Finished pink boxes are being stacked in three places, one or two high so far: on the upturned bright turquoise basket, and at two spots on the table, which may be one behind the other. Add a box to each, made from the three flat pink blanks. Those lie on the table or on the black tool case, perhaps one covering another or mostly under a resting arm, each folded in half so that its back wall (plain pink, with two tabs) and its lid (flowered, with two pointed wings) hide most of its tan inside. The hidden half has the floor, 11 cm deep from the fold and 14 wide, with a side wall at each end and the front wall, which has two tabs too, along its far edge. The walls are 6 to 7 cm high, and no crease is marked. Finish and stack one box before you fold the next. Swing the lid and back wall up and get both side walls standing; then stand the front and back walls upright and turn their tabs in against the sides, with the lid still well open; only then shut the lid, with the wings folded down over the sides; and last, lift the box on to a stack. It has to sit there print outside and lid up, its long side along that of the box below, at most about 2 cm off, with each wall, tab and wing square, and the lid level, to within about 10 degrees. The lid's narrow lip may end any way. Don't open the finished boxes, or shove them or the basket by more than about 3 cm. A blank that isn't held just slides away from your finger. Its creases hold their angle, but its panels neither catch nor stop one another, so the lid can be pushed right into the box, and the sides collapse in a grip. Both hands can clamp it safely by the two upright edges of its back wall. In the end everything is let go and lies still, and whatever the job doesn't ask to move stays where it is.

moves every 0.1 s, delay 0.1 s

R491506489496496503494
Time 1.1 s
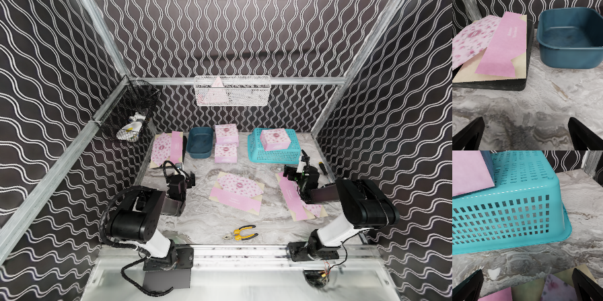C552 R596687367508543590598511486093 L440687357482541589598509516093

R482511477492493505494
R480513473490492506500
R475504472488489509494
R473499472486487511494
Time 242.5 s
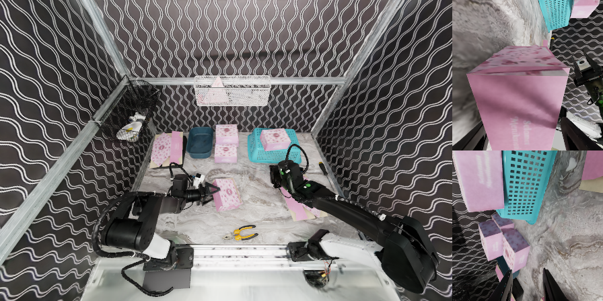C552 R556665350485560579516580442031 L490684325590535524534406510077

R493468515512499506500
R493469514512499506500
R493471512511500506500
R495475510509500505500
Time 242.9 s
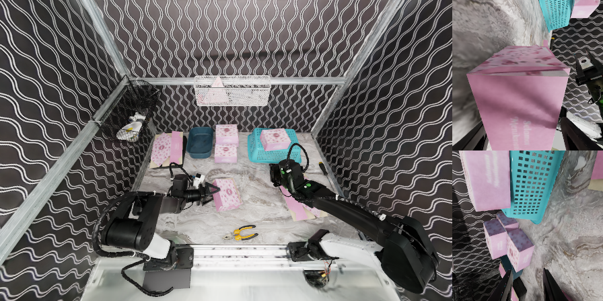C552 R556663352483556581515583446031 L490684325590535524534406511077

R496480507506500504500
R498486504504500502500
R499494501
hold
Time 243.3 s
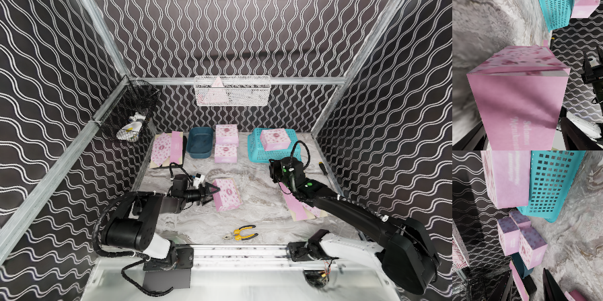C552 R554657355481549585512587452031 L490684325590535524534406511077

R501504499
R501503499
R501503499
R501503499
R501503499
R501503499
R501503499
R501503499
R501503499
R500503499
R500502499
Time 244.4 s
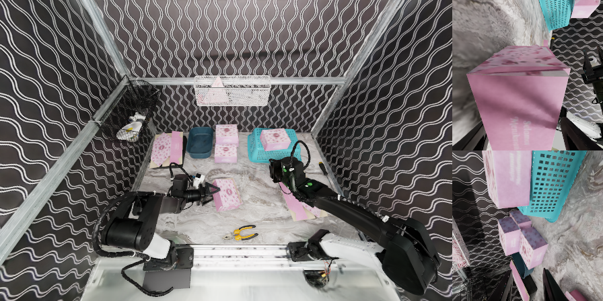C552 R554657355481550585512587452031 L490684325590535524534406511077

R500502499
R493498499505495498500 L499507499499499504500
R486495498510490495500 L498514498497498508500
R482497495515485493495 L498513498496498511500
R478500490517482492495 L500509499496499512500
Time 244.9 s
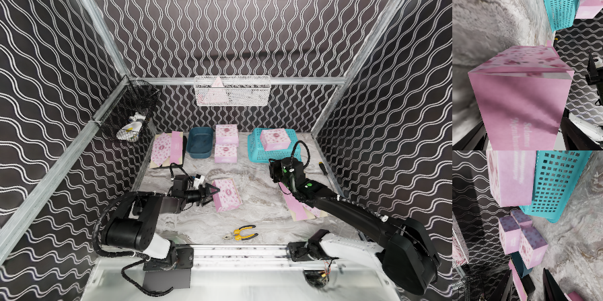C552 R553657354480547586517588456030 L489687325589539524537408513077

R477499489519480493500 L501500504499500509500
R476496489521480494500 L502489510502500506500
R475492490522479494500 L502488510503499503500
R474491489523479494500 L502490507503499502500
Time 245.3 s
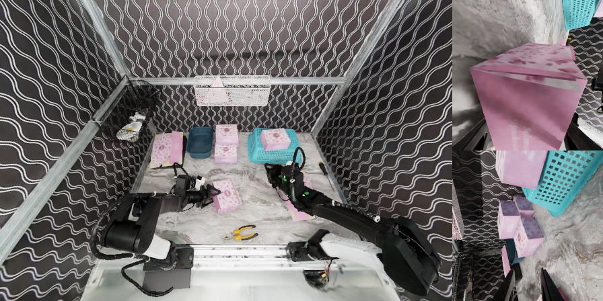C552 R549661351469539587532590471027 L490689324585548521545412517077

R474492489523478494494 L501491506503499501500
R474495488522478494494 L501491506503500500500
R474497486522478494495 L501490506503500500500
R475495486523478494500 L501490507504500500500
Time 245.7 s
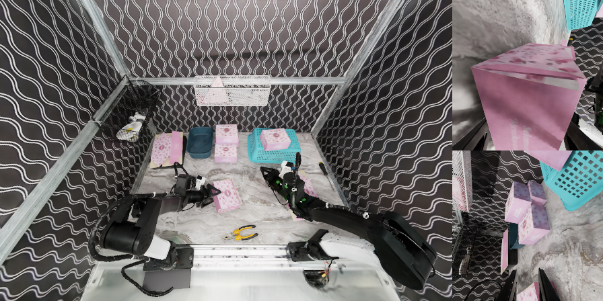C552 R543662348456527585544590494021 L490689324585549521546413518077

R475495485523478494500 L501490507504500500500
R476494484523478494500 L501493505503500500500
R477494483524478495500 L501497503
R478495483524478495500
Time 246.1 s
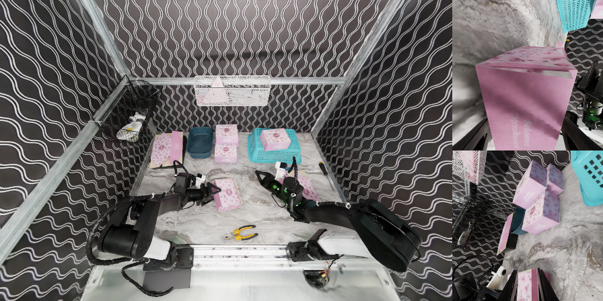C552 R536665345439518578551583521020 L490687325585548523546412515077

R479497482523477495494
R480496482524478495494
R479495482524477495494
R479497482524477495500
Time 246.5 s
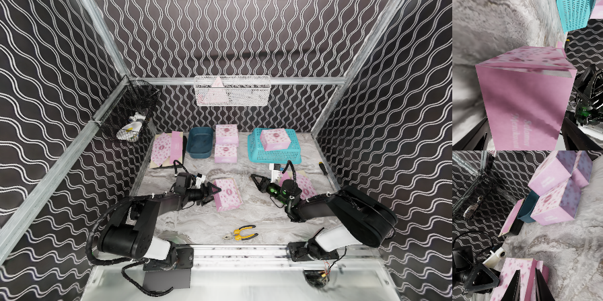C552 R531668342428512568551575541014 L490687325585548523546412515077

R479497483523477494500
R478496484524478495500
R477493485524477495500
R478496485524477495500
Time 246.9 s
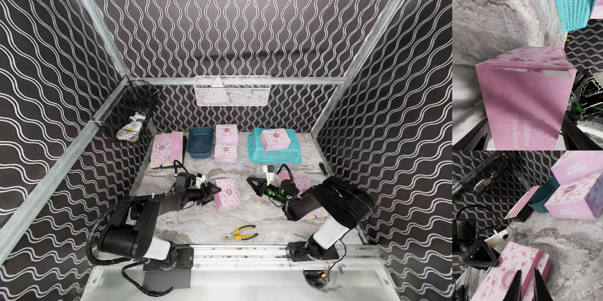C552 R525671339416508554547562563012 L490687325585548523546412515077

R479498485523478494500
R479502485522478494500
R480504484521478493495
R480507484520478492495
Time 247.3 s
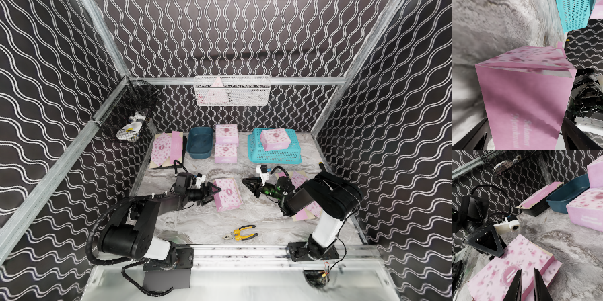C552 R519671337408505538536544582010 L490687325585548523546412515077

R482510484519478491500
R482513484517479491500
R488515485511483492500
R490516485509485492496
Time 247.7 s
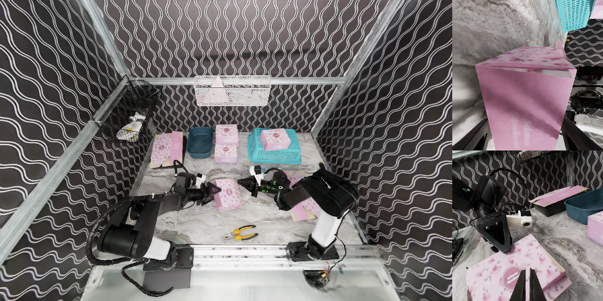C552 R514671335403506522523523594004 L490687325585548523546412515077

R491516486507486493500
R490514488507487494500
R491511489506488495500
R493514490503491496500
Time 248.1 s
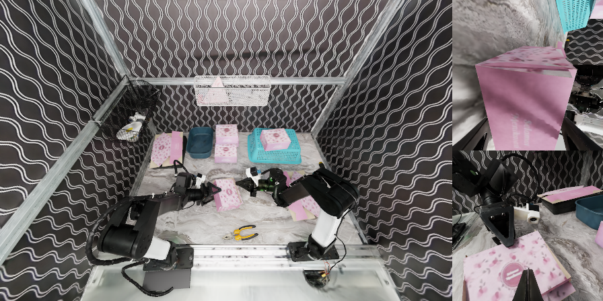C552 R511672334401510514515512598000 L490687325585548523546412515077

R495516492500493497500
R496516494498494498500
R497513495497495499500
R498508495498496499500
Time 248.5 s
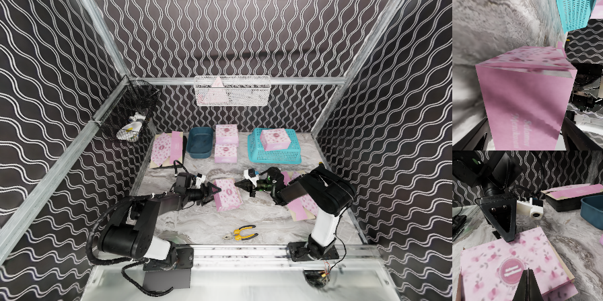C552 R510676334401513510511509599000 L490687325585548523546412515077

R498505494498496500500
R498504494498497500500
R498504495498497500500
R498504495498497500500
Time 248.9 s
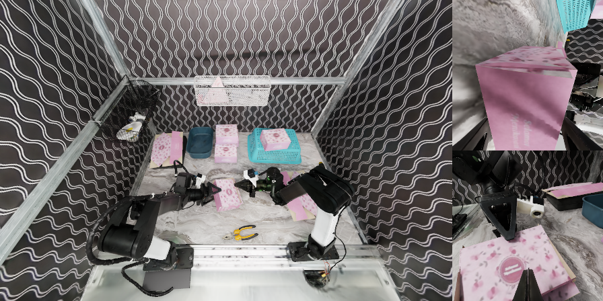C552 R510676333401513509510509599000 L490687325585548523546412515077

R499503495498497500500
R499502496
R499500497
hold
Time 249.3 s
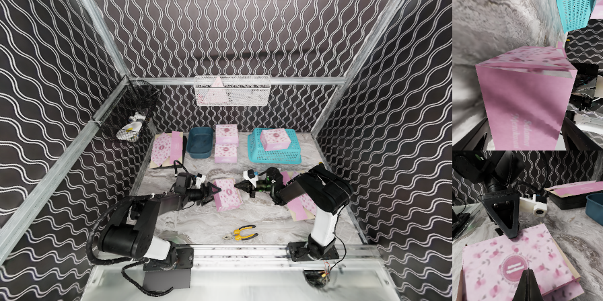C552 R510677332401513507508510599000 L490687325585548523546412515077

hold
hold
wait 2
L500500500500500500495
L500500500500500500495
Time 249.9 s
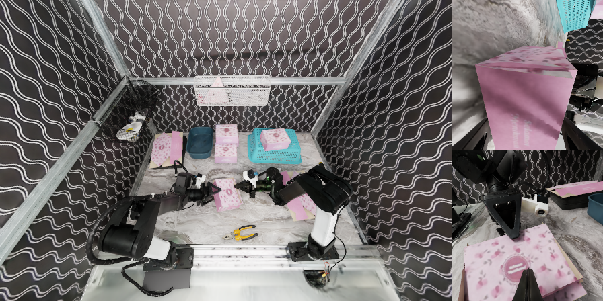C552 R510677332401513506508511599000 L490687325585548523546412515076

L500500500500500500495
L500499500500500500495
L500500500500500500495
L500500500500500500495
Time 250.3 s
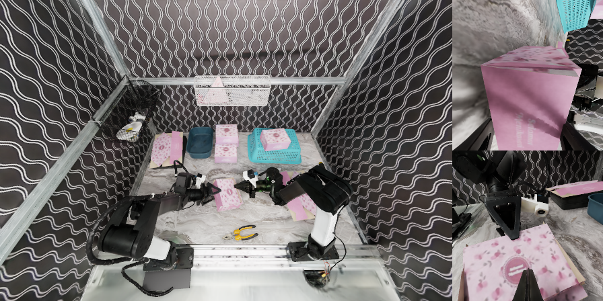C552 R510677332401513506508511599000 L490687325585548523546412515070

L500500500500500500495
L500500500500500500495
L500500500500500500508
hold
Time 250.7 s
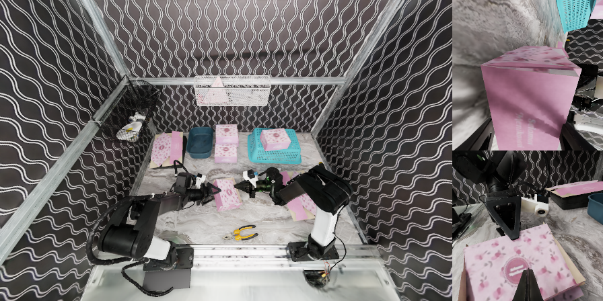C552 R510677332401513506508511599000 L490687325585548523546412515069

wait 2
R500504501
R501508502500501500500
R500510501
R499510500
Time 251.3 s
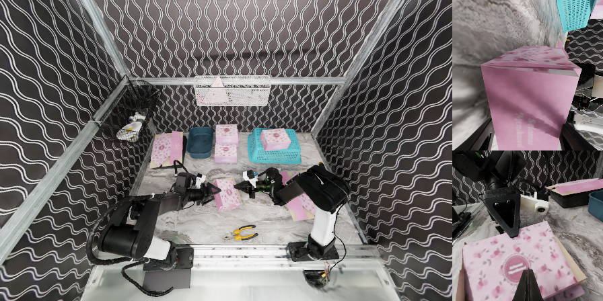C552 R510679332401514506508512599000 L490687325585548523546412515069

R499506500
R499505500
R500504501 L500496501501500497500
R501504501 L500493502502500494500
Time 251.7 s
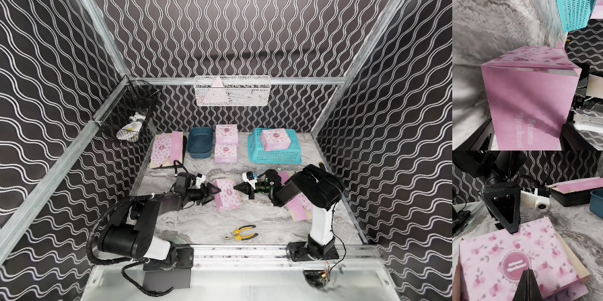C552 R509681332401513506507511599000 L490687326585548523546412515069

R501505501 L499492502503500490500
R501505500 L499490500504500487500
R501505500 L498492498504500485500
R501505500 L497491497505501485500
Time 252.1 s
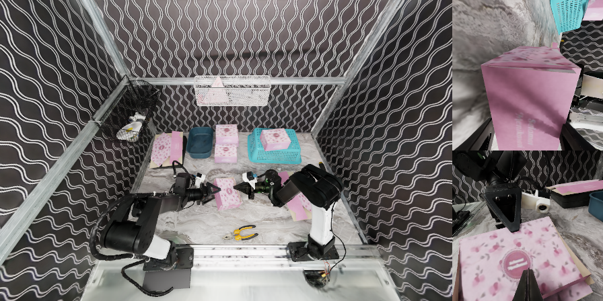C552 R509681332401512506507510599000 L490686326587542524540409514069

R502505500 L498493496504501487500
R501505499 L498495495504502489500
R501505499 L498497494503501491500
R501505499 L498497495502501493500
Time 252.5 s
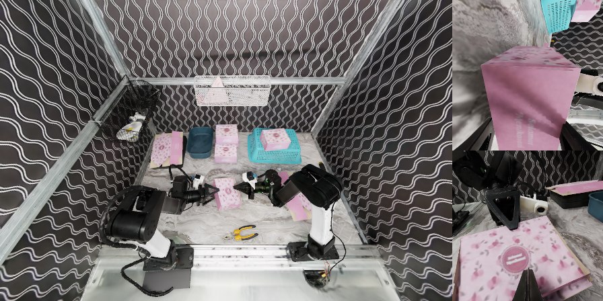C552 R509681332401512506508509599000 L489687326591533526531406511069

R502505498 L499495495502501494500
R501505499 L500494495501502496500
R501505498 L500495495501502497500
R501504498 L500496495500501497500
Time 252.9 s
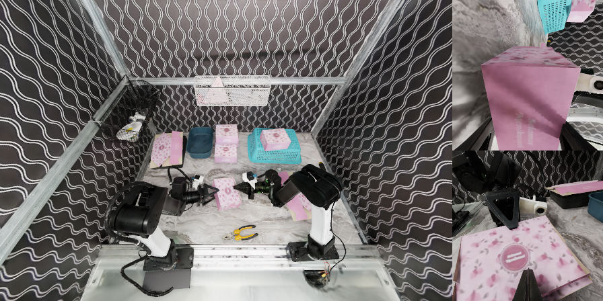C552 R509681332401512507508509599000 L489687326592530526528405510069

R501504498 L500496495500501497500
R501504498 L500497495
R501504498 L500498495
R501504499 L500499496
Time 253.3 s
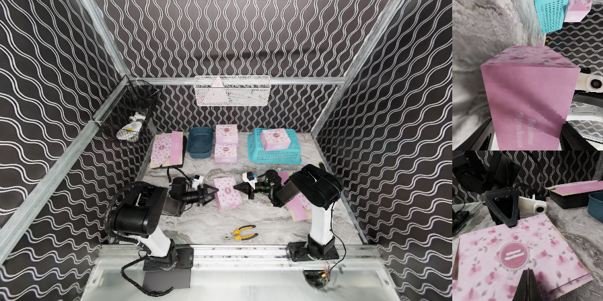C552 R509681332401512507508509599000 L489686326592528527527404509069

R501504499 L500500497
R501504499 L500501497
R501504499 L500501497
R501504499 L500501498
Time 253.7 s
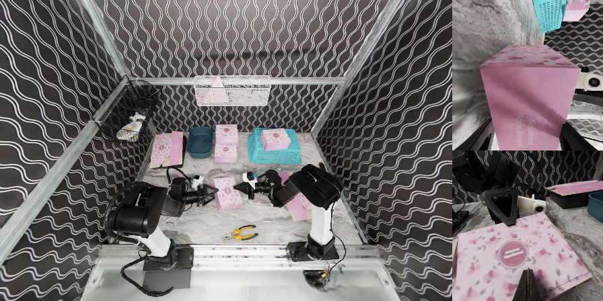C552 R509681332401512507508509599000 L489685325593527526526404509069

R501504499 L500501498
R501504499 L500501498
R501504499
R501504499
R501504499
R501504499
R501504499
R501504499
R501504499 L501500499499500500514
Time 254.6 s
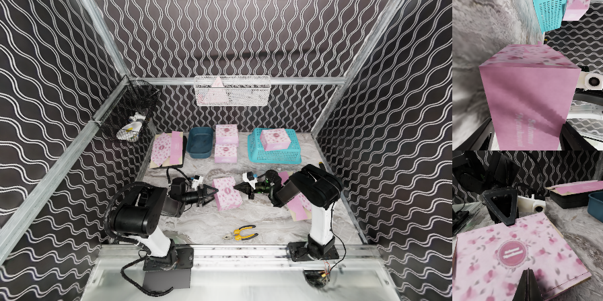C552 R509681332401512507508509599000 L489685325593527526526404509069

R501504499 L501499500499500500509
R501504499 L501498502
R501504499 L500495506503499501500
R501504499 L502495509503498501500
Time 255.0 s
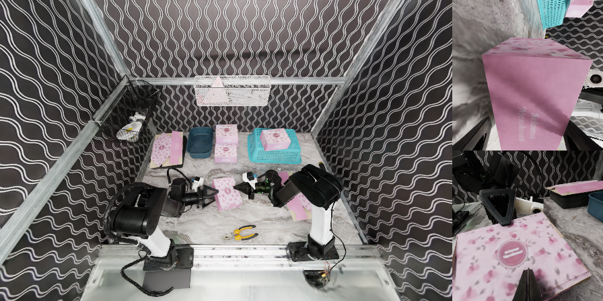C552 R509681332401512507508509599000 L489686323593527523525404512078

R501504499 L503496511504498501500
R501504499 L505497512504498502500
R501504499 L506498514505498502500
R502504499 L506499515505497502500
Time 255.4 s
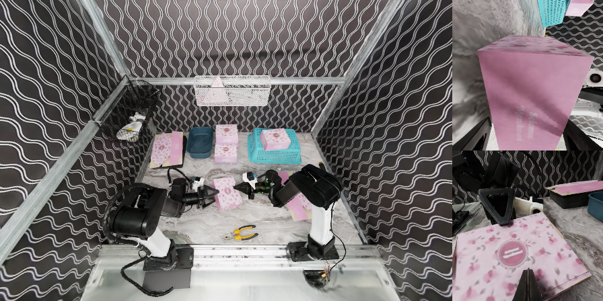C552 R509681332401512507508509599000 L490685322594527522525404513078

R504504500 L504500516505496502500
R504504500 L502502516505495502500
R503504500 L500503516505495502500
R503504500 L499503515505495503500
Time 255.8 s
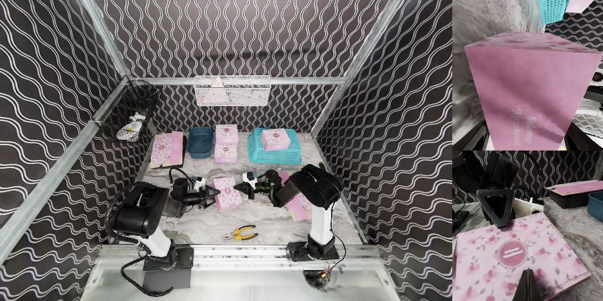C552 R509681332401512507508509599000 L491685322594526521524404513078

R503504500 L499502514505495503500
R503504500 L499502514505496503500
R503504500 L499501514505496503500
R503504500 L499502513505496503500
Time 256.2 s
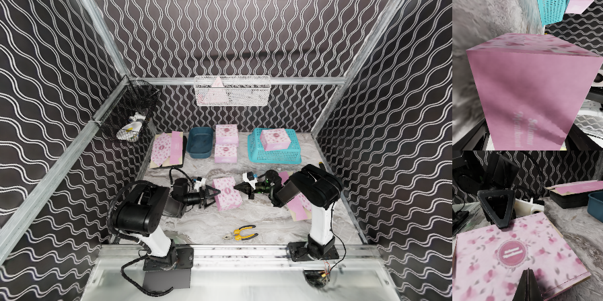C552 R509681332401512507508509599000 L491686323594526521524404513078

R503504500 L500501512504496503500
R503504500 L500499510504497502500
R503504500 L500498508503498501500
R503504500 L500499505
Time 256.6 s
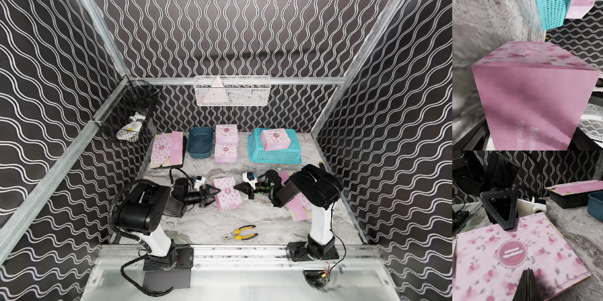C552 R509681332401512507508509599000 L491686325593528525526404510078

R503504500
R503504500
R503504500
R503504500
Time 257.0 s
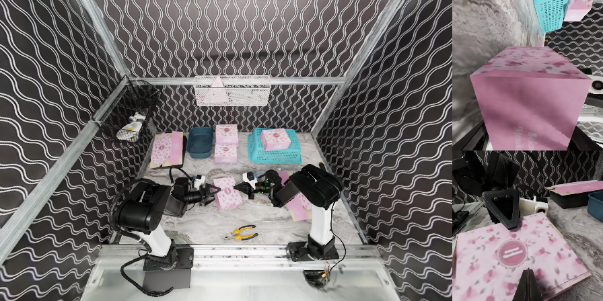C552 R509681332401512507508509599000 L491686326592528526526404509078

R503504500
R503504500
R503504500
R503504500
R503504500 L500500499500501500495
R503504500 L500500498500501500495
R503504500 L500500499500501500495
R503504500 L500500499500501500495
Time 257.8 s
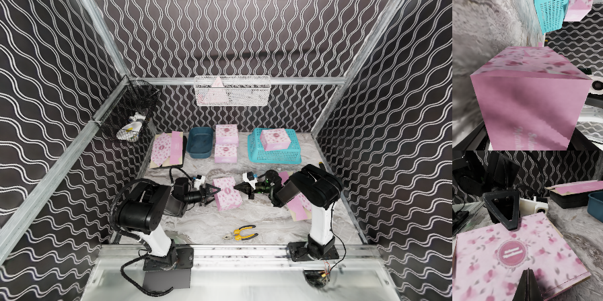C552 R509681332401512507508509599000 L491686326592528526526404509073

R503504500 L500500499500501500495
R503504500 L500500499500501500495
R503504500 L500499499500501500495
R503504500 L500499499500500499495
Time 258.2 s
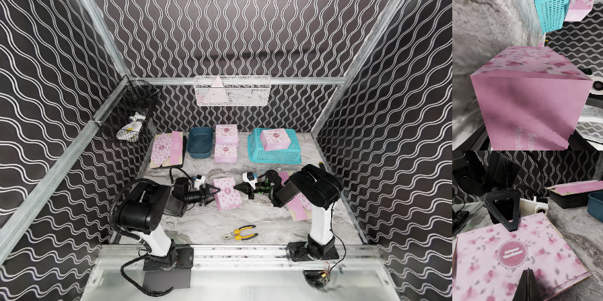C552 R509681332401512507508509599000 L491686326592528526526404510069

R503504500 L500499499500500499495
R505504501 L500499498500500499508
R507504501
R507503501 L500499498
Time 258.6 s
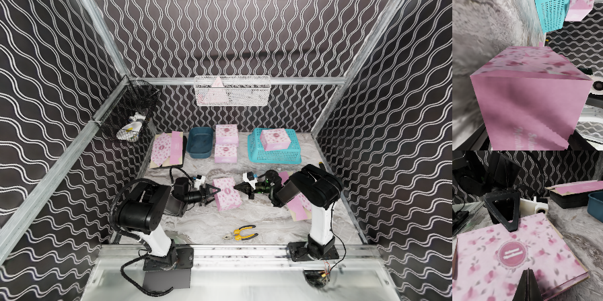C552 R509681332401512507508509599000 L491687326592528526527404510069

R506502500
R505500500
R505498500
R507492500
